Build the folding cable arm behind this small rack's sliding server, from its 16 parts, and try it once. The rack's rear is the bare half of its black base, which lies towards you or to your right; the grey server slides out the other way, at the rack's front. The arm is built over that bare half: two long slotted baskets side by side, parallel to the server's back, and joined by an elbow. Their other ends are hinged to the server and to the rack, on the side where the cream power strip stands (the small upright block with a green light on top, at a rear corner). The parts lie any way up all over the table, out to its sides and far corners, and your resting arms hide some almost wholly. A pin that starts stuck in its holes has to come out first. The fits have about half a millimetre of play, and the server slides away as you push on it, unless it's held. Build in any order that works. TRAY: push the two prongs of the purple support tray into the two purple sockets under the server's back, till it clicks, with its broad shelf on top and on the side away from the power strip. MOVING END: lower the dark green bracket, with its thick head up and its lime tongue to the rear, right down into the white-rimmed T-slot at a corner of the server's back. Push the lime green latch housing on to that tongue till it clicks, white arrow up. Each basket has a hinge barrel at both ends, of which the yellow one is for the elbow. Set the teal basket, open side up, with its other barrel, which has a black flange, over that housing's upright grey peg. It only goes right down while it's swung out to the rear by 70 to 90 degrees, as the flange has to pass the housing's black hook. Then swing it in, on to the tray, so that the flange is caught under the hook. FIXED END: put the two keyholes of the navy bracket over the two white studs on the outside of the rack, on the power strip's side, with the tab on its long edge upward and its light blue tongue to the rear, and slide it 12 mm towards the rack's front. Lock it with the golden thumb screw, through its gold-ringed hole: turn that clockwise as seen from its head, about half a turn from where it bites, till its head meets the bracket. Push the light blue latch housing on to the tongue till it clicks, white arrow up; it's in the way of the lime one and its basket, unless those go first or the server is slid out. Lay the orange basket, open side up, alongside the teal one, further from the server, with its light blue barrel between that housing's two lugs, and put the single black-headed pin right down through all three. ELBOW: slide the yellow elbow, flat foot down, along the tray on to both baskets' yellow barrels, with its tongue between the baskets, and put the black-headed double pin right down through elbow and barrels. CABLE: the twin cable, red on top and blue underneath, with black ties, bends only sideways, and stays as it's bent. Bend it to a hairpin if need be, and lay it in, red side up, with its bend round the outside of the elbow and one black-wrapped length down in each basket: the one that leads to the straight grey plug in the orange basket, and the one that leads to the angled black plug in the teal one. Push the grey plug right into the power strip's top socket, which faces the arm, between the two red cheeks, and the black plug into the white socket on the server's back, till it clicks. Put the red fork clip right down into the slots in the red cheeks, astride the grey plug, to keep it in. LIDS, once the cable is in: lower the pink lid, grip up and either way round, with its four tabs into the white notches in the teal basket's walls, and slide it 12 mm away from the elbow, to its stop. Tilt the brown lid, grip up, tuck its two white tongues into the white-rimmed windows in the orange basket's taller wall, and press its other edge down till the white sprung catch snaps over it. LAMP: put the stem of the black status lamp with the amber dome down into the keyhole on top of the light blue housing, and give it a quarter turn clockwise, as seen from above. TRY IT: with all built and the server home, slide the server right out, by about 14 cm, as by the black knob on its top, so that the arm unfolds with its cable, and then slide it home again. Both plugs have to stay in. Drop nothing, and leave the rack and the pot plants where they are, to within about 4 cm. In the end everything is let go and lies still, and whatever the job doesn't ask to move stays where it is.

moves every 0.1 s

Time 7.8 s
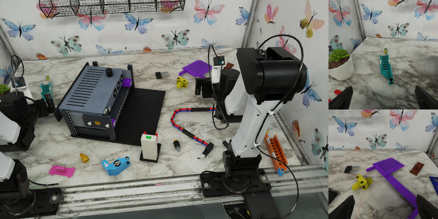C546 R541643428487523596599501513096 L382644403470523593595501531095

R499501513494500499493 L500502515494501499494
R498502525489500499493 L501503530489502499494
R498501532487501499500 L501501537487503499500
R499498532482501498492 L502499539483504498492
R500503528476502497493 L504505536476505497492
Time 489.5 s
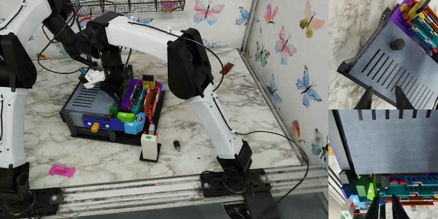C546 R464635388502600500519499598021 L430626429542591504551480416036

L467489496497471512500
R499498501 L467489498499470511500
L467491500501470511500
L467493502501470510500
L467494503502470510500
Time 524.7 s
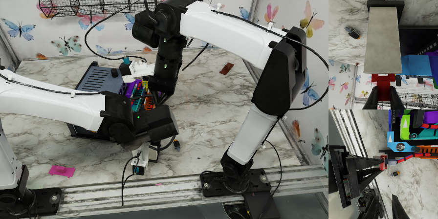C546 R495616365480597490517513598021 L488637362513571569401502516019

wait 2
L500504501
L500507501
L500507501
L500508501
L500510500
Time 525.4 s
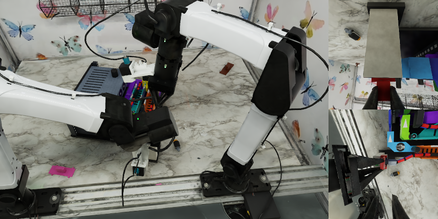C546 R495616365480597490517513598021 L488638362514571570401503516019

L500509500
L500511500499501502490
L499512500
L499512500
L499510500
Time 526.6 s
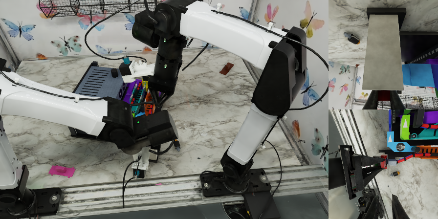C546 R495616365480597490517513598021 L488641362514571569401503517019

L499503500
L499503500
L499503500
L499503500
L499503500
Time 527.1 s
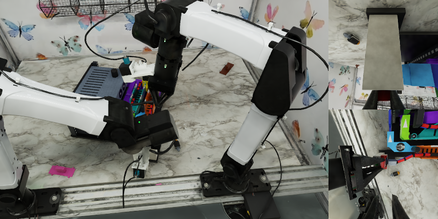C546 R495616365480597490517513598021 L488641362513571569401502517019

L499503500
L499502500
L499502500
L499502500
L499502500
L500501500
L500500501500500499490
L500500501500500499514
L500500501500500499508
L500500501500500499507
L504497498
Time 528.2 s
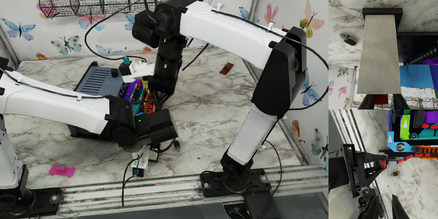C546 R495616365480597490517513598021 L488642363512572568401501516028

L503497497
L503497497
L503497498
L503497498
L502497498
L502497499
L502497499
L502497499
L502497499
L501497499
L501498499
L501498499
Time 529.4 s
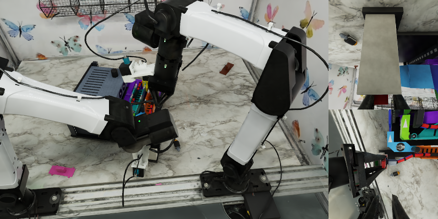C546 R495616365480597490517513598021 L488642363512571569401501516028

L501498499
L501498499
L501498499
L501498499
L500490491
L499482482
L498474476
L498469474500500497500
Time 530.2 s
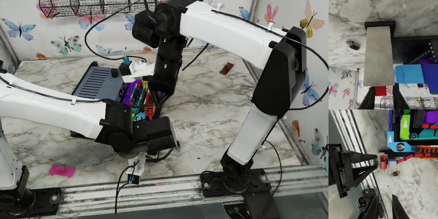C546 R495616365480597490517513598021 L486640355511574566402498520028

L487474494498493493500
L475481510495487491500
L471489518494485491500
L465499521492483492500
L464504518491482492500
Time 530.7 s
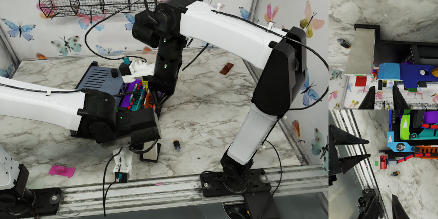C546 R495616365480597490517513598021 L475638355507580559400503507028

L470503514492484492500
L470503512492484491500
L470504510491483490500
L474503509493485491500
L473504507493483491500
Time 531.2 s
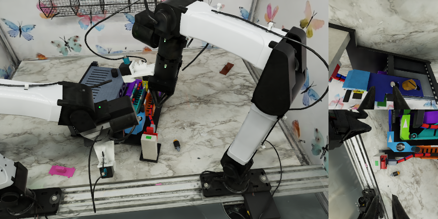C546 R495616365480597490517513598021 L460642357501588548401508487028

L472506504492482490500
L476505505493484492500
L475505502492483491500
L475507499492481490500
L481506500494485491500
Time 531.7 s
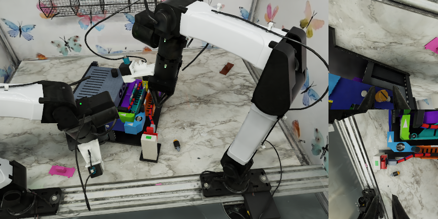C546 R495616365480597490517513598021 L446646355499593536406512467028

L482506499493483491500
L484507498492481490500
L481511497491478489500
L481511496490477488500
L486510497490477487500
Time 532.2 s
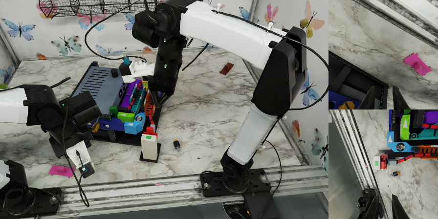C546 R495616365480597490517513598021 L436651351501598521418513444028

L489510498489477487500
L492510498489477487500
L494510499490477487500
L497509499490477486500
L499508501491478486500
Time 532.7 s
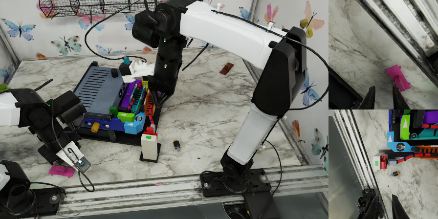C546 R495616365480597490517513598021 L428657347508600504440508420028

L503503505495484489500
L505502505496484488500
L506501505496483488500
L505501507497485490500
L506500507497485490500
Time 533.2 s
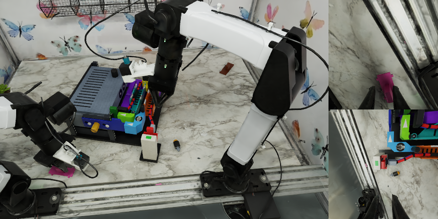C546 R495616365480597490517513598021 L427660344518598496458503409028

L506501507497484489500
L505501507498484490500
L506500507497482488500
L507500507496481487500
L506499509498485489500
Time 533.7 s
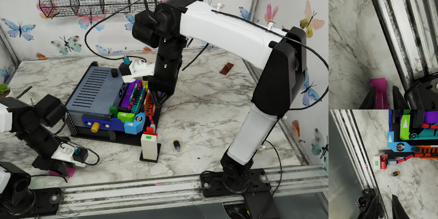C546 R495616365480597490517513598021 L426662342529595491478498403028

L507497510500491492500
L507495512503495495500
L506496514504497497500
L504496514504497497500
L504496514505497498500
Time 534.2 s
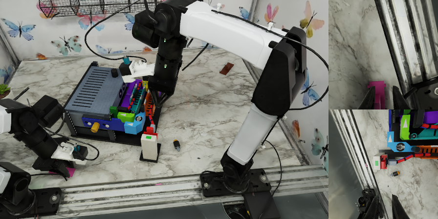C546 R495616365480597490517513598021 L427662342534594491483497402027

L503497512504498498500
L503497509503499499500
L502497507
L501497505
L501497504
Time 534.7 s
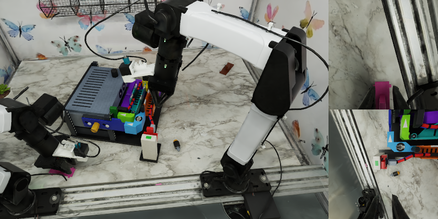C546 R495616365480597490517513598021 L428662344535593494484499401027

L500498502
hold
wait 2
L495503501
L491506501
L488509501
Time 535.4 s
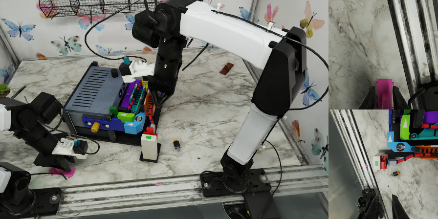C546 R495616365480597490517513598021 L426662346535594496487500401027

L487511499
L487514497500504501500
L487515494499504501500
L491513493499505500500
L492511494499504500500
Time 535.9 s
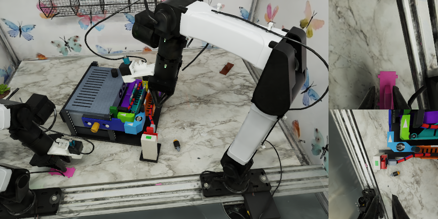C546 R495616365480597490517513598021 L422664348535594497487501401027

L493511494499504500500
L492511493499504500500
L492512492498504500500
L492511492498504500500
L493511492498503500500
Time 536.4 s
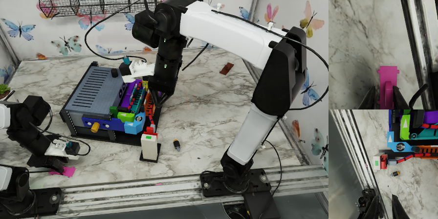C546 R495616365480597490517513598021 L419666348534594497487501401027

L494510492499503500500
L497509491498503500500
L499507491498503500500
L499506491498503500500
L499506491498503500500
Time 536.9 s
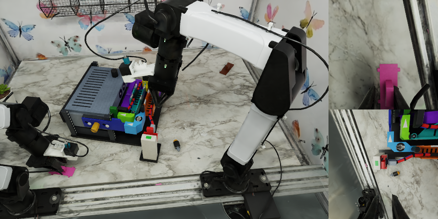C546 R495616365480597490517513598021 L418667349534594497486502401027

L500506490498502500500
L500505492
L500503495
hold
hold
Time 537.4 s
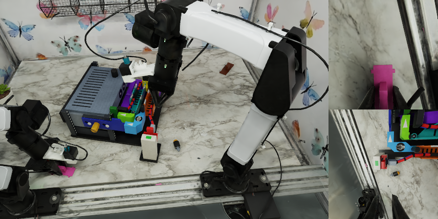C546 R495616365480597490517513598021 L418669347534594495484500401027

hold
L502499499499499499500
L504498500500497499500
L504498500
L503498500
L502498500499498499473
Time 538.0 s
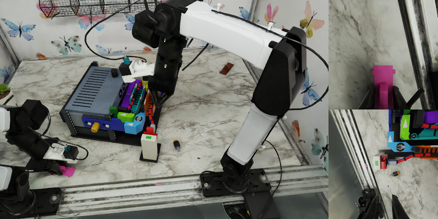C546 R495616365480597490517513598021 L418669347535594496486501401019

L502499499499499500473
L502499499499499500490
L502499499499499500492
L501499500499499500492
L500499501500499500492
